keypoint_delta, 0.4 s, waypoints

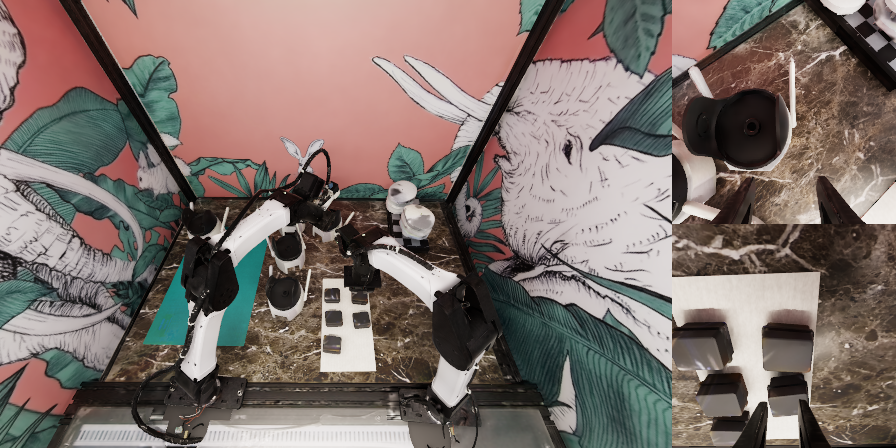R 79 702 322, 0 100 -1, 100 0 -2, 23. L -26 639 550, 38 80 46, 78 -1 -63, 46. Camera 795, 1 77 64, 100 -1 0

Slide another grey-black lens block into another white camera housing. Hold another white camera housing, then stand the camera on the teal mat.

R501500500495500500504500499 L506498504506494503497494507
